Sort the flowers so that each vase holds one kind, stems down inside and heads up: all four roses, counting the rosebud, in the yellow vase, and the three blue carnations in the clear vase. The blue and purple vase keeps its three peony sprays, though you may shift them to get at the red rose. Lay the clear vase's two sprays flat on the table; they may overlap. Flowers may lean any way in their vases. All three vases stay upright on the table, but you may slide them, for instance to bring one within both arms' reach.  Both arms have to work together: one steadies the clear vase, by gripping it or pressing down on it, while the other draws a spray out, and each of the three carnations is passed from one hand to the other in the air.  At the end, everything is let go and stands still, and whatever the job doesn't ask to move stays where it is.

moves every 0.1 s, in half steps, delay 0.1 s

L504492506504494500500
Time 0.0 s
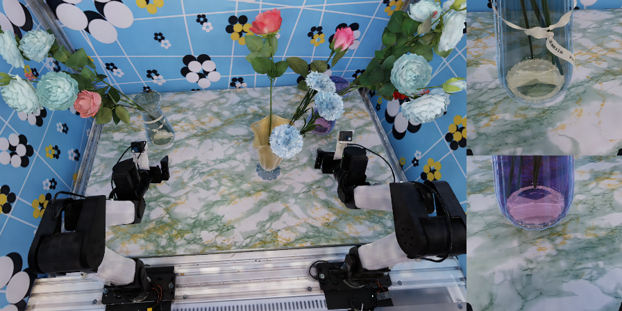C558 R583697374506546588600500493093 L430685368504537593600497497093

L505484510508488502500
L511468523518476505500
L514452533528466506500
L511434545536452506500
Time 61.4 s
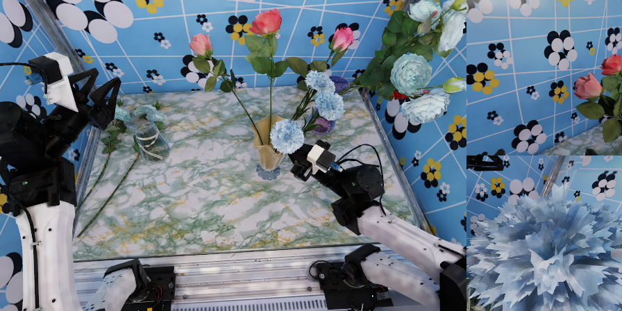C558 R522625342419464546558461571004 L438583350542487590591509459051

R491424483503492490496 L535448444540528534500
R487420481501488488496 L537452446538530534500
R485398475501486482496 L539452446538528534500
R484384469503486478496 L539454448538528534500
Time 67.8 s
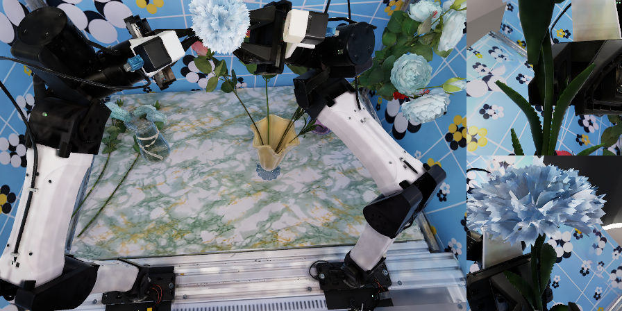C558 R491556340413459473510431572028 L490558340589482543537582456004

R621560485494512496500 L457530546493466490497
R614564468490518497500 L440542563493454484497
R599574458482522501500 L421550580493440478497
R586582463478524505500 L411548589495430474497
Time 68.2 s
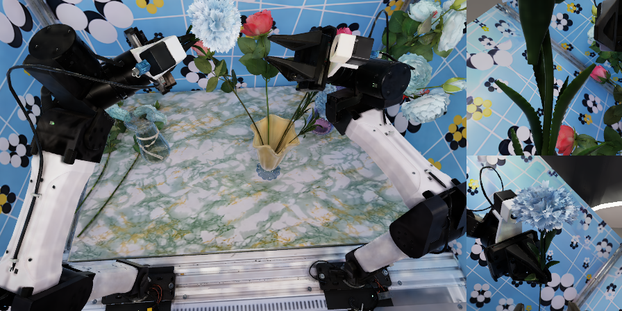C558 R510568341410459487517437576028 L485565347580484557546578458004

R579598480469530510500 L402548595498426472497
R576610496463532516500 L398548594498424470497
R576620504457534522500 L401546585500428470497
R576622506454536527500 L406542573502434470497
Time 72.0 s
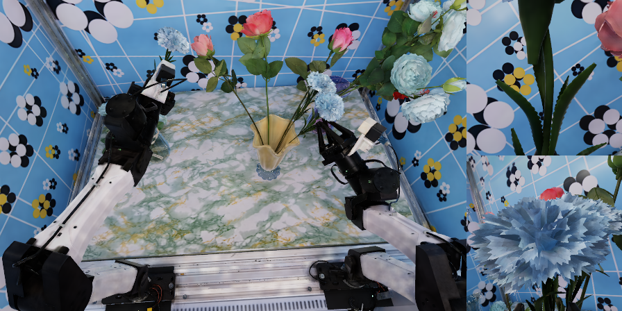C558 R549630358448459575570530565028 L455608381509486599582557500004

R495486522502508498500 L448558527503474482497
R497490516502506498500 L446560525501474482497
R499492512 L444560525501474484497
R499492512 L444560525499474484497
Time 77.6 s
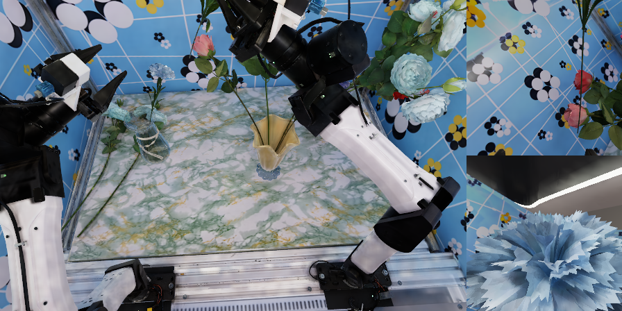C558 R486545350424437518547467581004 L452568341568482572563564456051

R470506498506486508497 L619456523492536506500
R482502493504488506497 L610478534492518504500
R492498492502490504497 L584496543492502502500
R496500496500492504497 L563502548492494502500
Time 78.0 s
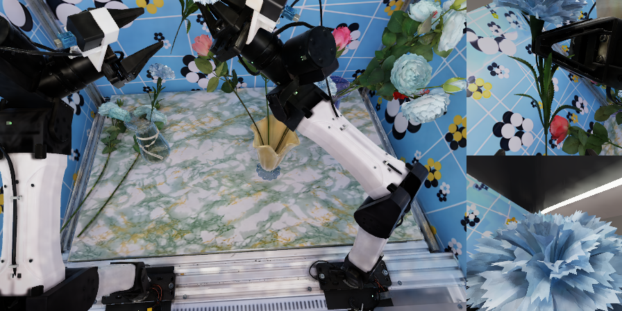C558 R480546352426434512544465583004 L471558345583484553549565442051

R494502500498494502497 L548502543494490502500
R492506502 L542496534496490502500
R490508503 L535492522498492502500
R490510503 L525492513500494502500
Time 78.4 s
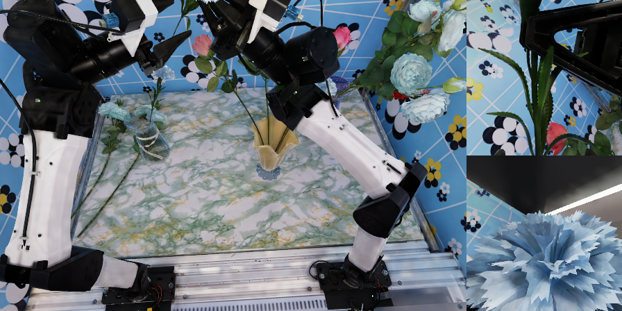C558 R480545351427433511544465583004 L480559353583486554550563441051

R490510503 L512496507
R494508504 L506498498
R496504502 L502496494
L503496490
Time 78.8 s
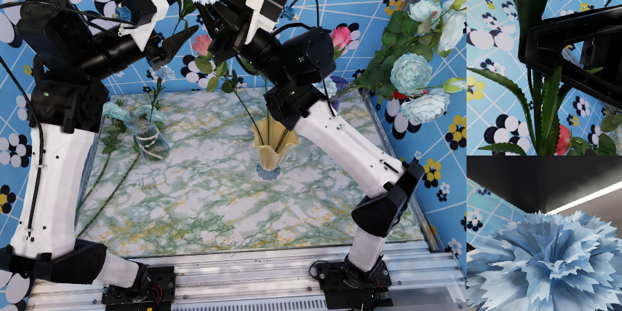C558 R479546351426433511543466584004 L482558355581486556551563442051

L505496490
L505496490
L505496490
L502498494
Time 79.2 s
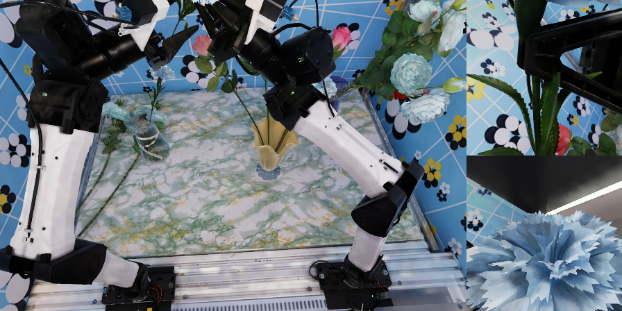C558 R479546351426433511542467584004 L483558355581486556551563442051

hold
hold
hold
hold
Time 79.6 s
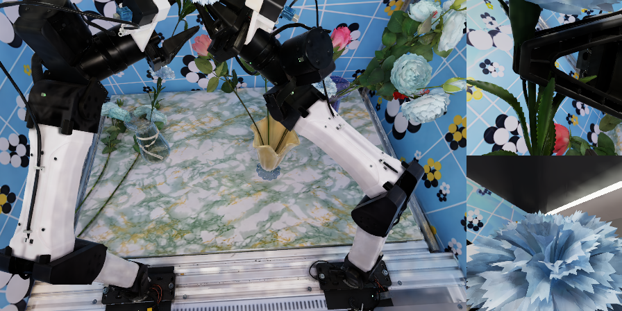C558 R479546351426433511542467584004 L483558354581487556551563442051

hold
L498494502500500500460
L496492504500500500460
L496494504500500500467
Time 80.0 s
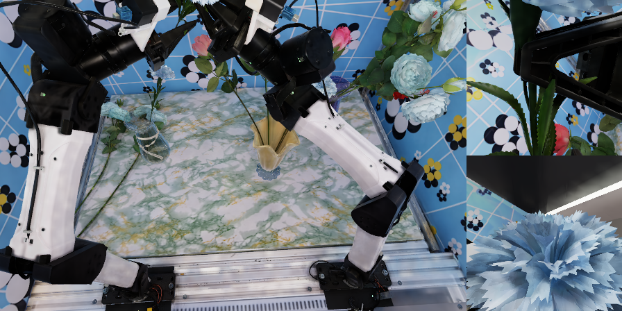C558 R479546351426433511542467584004 L483557354581486556551564442023

L498502506498500500488
L502508506496502502495
L502508506
L502508506
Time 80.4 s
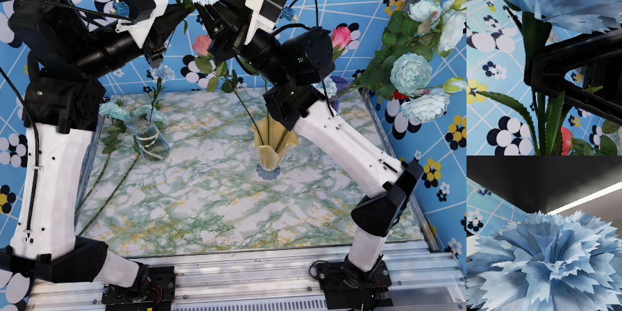C558 R479546351427433510543466584004 L483556354581486557551564442004

L502508504
L500508504
L500508504
L500508506
L500508506
L500508504
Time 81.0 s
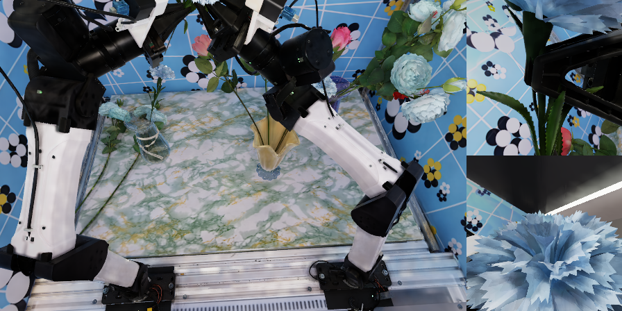C558 R479546352427433511543467584004 L483556354581486556551563442004

L500506504
L500506504
L500506504
L500506502
R502498496 L502504502
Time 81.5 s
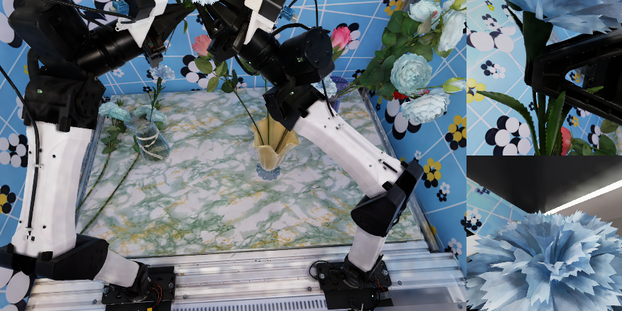C558 R479547352426433511543467584004 L482556355582487556551563441004

R502498496 L502504502
R502498498 L502504502
R502498498 L502504502
R502498498 L502504502
R502498498 L502504502
R502498498 L502504502
R502498496 L502504502
R502498498 L502504502
R502496498502500500525 L502504502
R502498498502500500525
R502496498502500500518
R504494500 L496490494
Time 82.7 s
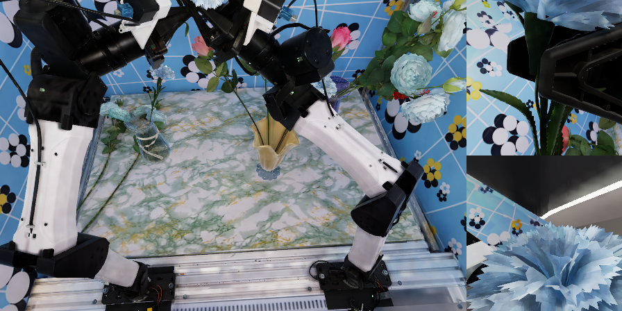C558 R478547351425434510541466584027 L483558356582489556549564441004

R506494500 L496486492502498494497
R506494500 L497482490504498494497
R516504499 L497482490504498494497
R526514497 L495482490502498496497
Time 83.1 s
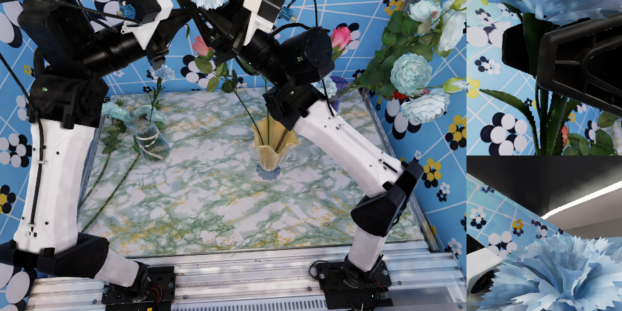C558 R478547351425434510541465584028 L483559356582489556549564440004

R550538493 L495484490
R573554486 L495484490
R603574484500502504500 L480496495500494496497
R620584477500502506500 L466508502494488494497
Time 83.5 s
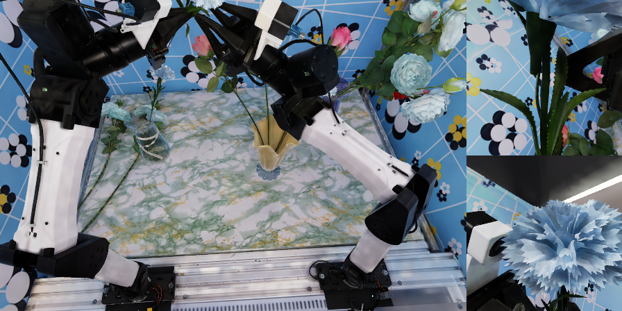C558 R484556351424436512541467585028 L483559356581489557550562440004

R623598479494502508500 L437536520484480491497
R621604483488504507500 L414554539477472489497
R615612492479506509500 L401576558471468482497
R610618500473506509500 L398588566469468478497
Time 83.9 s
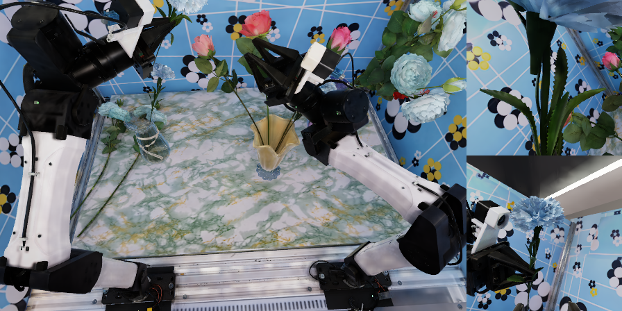C558 R504573351426436520546473585028 L472565359574491567560554441004

R608622508467508508500 L408586565471472474497
R605624514461510510500 L416576559477476475497
R603626518457512510500 L435552544485482477497
R601628522453514509500 L450536531493486482497
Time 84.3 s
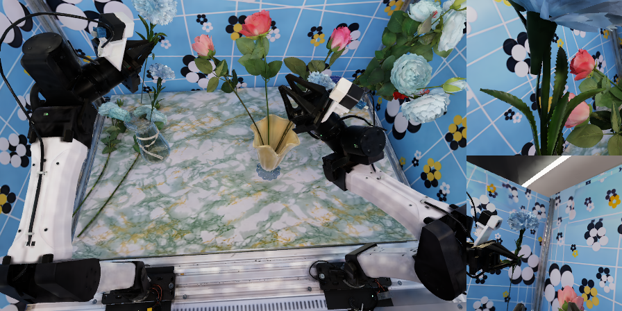C558 R521595353429440536552490585028 L457582371560499580575534444004

R601632528451516511500 L469514518501492486497
R600636530449518511500 L479504511503496490497
R592630529449516511500 L488492503506498494497
R587620527453516509500 L494488500506500498497
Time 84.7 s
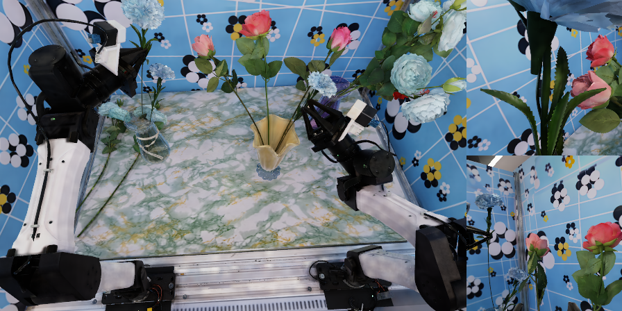C558 R538617358436450558560513578028 L452588375556498583581526447004

R569598518461512508500 L496490498
R553586511468508506500 L498492498
R534564506476502503500 L498492498
R522554503482502501500 L498492498
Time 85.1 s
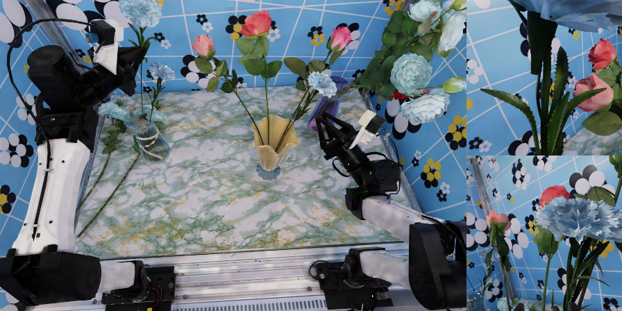C558 R550631361443460572566531569028 L451587375555497583581525447004

R510538501488500501500 L498494498
R504534498490498499500 L500494498
R502526498494500500500 L502496498
R502522498
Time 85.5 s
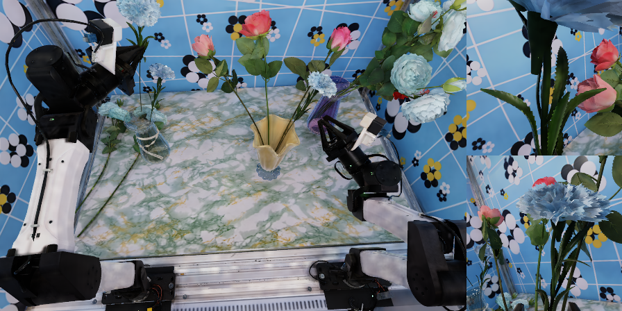C558 R552634361444463574566534567028 L451586375555496584581526448004

R502522496
R502522498
R502518498
R502510500
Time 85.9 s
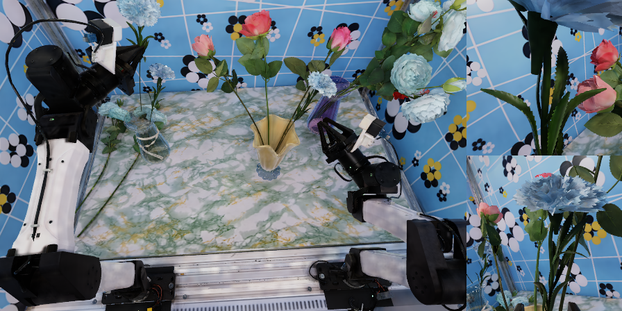C558 R552636361444464574566535567028 L451586375555496583581526448004

hold
hold
hold
hold
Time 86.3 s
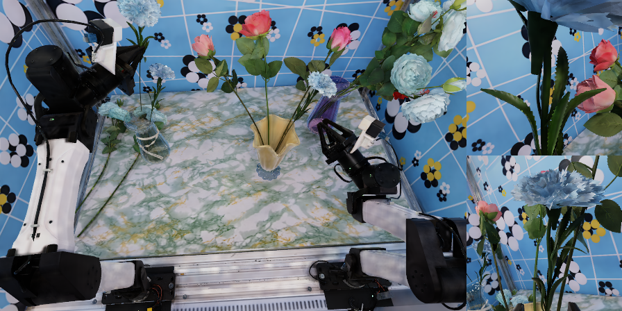C558 R552637361444464575566535567028 L451586375555496583581526448003

hold
R489494517 L492518508496498498497
R480486533 L481536515490496493497
R467472556 L468564526485492489497
R458458570 L460590534477492485497
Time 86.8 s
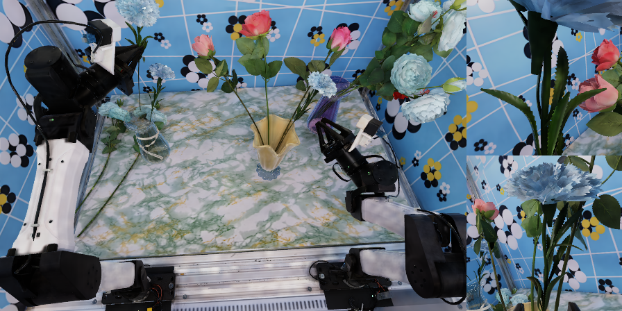C558 R551637363443465575565537566028 L449587375554496584582526448003

R460460566 L456602540473492482497
R469470558500506498500 L456600542473492480497
R478480543500506498500 L457604544473492480497
R484484535500506498500 L459610544471492478497
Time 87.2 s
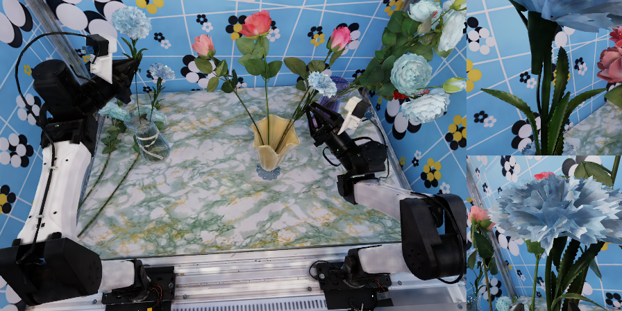C558 R544632372443464574565535568028 L442599380550501587586515451003

R491490524 L459610544473492478497
R493490516 L460610542473492478497
R495490510 L460610540475492479497
R496488508 L460610538475492477497
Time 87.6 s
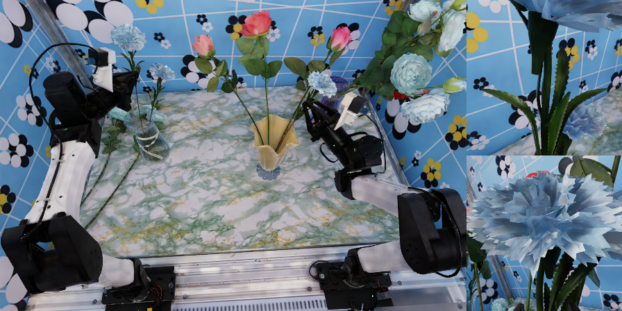C558 R543632375444465575566536566028 L435614386546508589589502454003

R496488508 L464604534477492477497
R494488508 L466600532479492477497
R496490506 L472586528481494481497
R498496504 L475576525485496483497
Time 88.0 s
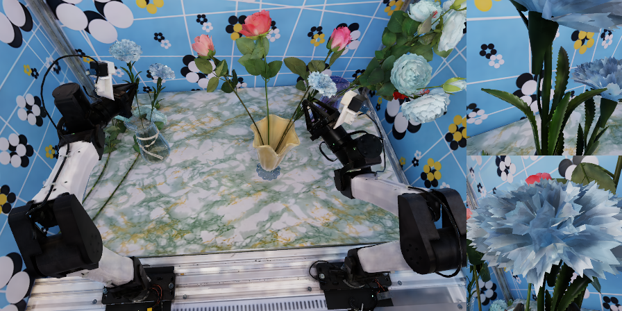C558 R543630376444464575566535566028 L429627391543512590590489459003

L481562519487496485497
L487556513489498487497
L494544508490498491497
L498536506492500494497
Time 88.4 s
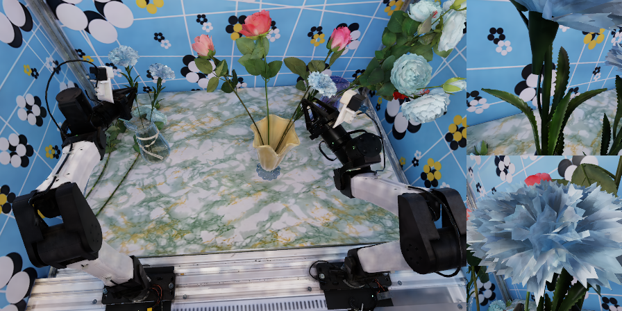C558 R543631376444465575567535566028 L426633394541514590591483461003

L498534504492500494497
L498534504492500494497
L498536502490500493497
L498538502490500495497
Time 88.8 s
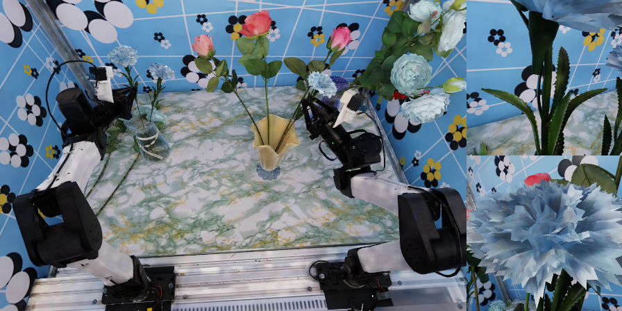C558 R543630376444465575567535566028 L426633394541513590590483461003

L498536502490500495497
L500522502494500498497
L500508500
hold
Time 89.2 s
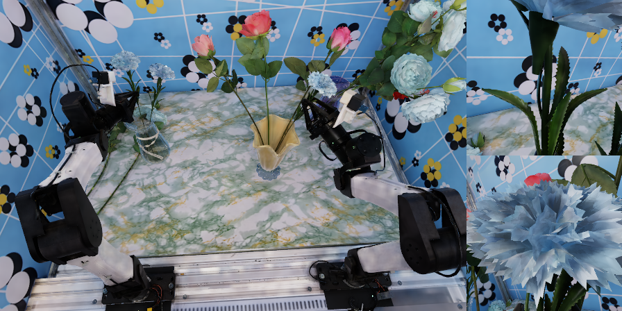C558 R543630376444465575567535566028 L426637395541516590590479462003

hold
hold
R500498500500500500472 L500498500500500500540
R500498500500500500472 L500498500500500500540
R500498500500500500490 L500498500500500500536
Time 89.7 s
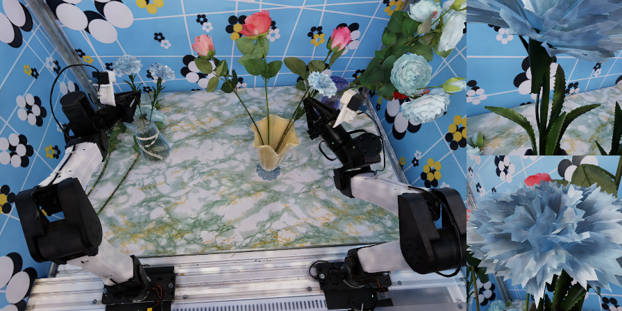C558 R543630376444465575567535566007 L426637395542516590590479462028

L500498500500500500510
L500498500500500500505
hold
hold
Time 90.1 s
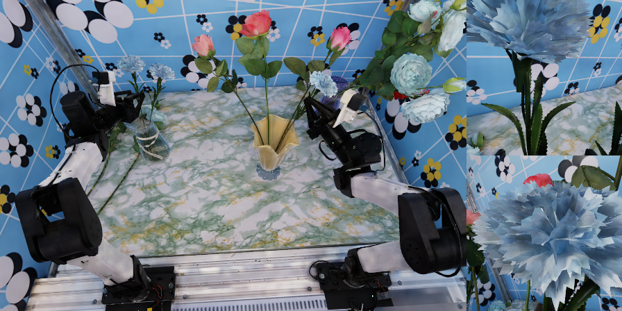C558 R543630376444465575567535566004 L426637395542516590590479462051

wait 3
R492484496500496496497 L489496479
R484470493502494492497 L480492461
R479452489505492486497 L466486428
R475438483509488482497 L461474404
R469424480511484479497 L471446376510508507500
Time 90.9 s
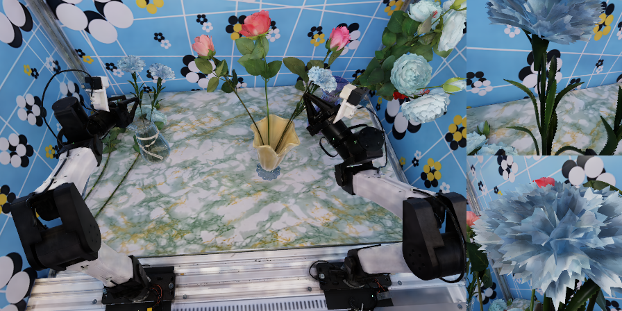C558 R541626376442466574567532567004 L421638389540517590591477464051

R463420482511482477497 L486430361513514511500
R457400478514476473497 L518412359519522515500
R454382471514472473497 L544404364521528517500
R454366463516470473497 L567400378523532517500
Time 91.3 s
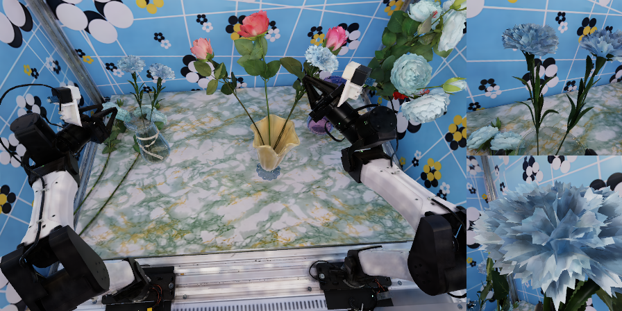C558 R537608375433465565563519575004 L416624368541510591591486461051

R456364455515468475497 L579400386521534517500
R457370447515466477497 L584394399523534519500
R459378448513466479497 L590382405527532522500
R457390449511464481497 L595376411529532522500
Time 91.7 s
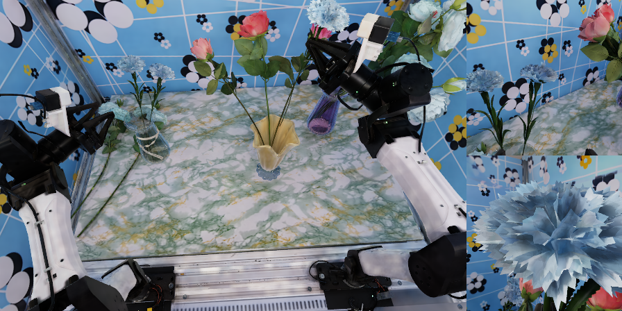C558 R532583368422463551554502584004 L425609352552503585586499448051

R455400453509462482497 L599378415529530522500
R445406447511458487497 L602380424529530520500
R439406438515454489497 L604384430527528520500
R420424429520446499497 L608388438527524518500
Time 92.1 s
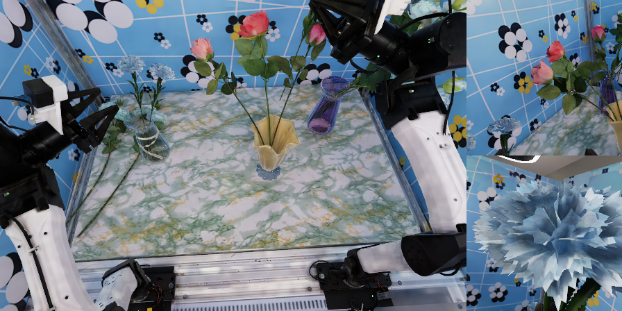C558 R525555357412462527536482592004 L442586337566495575574522436051

R404440428524442507497 L609390446525522517500
R395476440523442513497 L610400466523514515500
R397496452525444519497 L609408482519506513500
R416510463521456521497 L607440528509496511500
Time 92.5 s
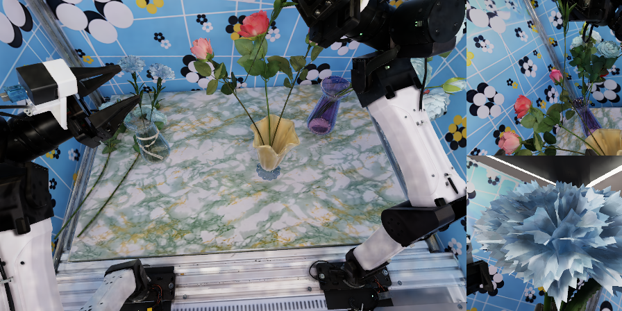C558 R508543344411456493509467594004 L464563321582488557555545430051

R432510466519464521497 L607462562501486510500
R459506474513476517497 L597492594495478510500
R479496479509484515497 L588508607494472508500
R494496492502490508497 L564518600492470508500
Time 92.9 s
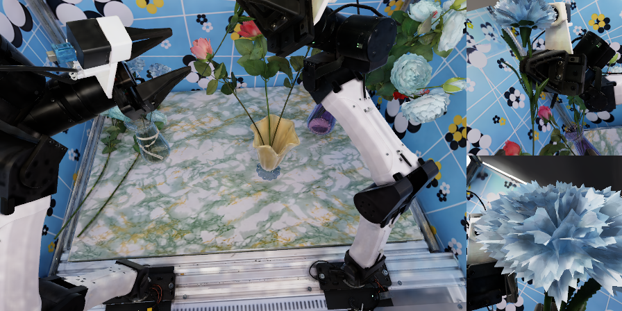C558 R496545337418451470495455589004 L485553325587487548548550428051

R498498504496494504497 L549512581496474504500
R493504516490496499497 L535490550504480500500
R489510521488498497497 L530480536506486498500
R486512527486498497497 L526480530506488498500
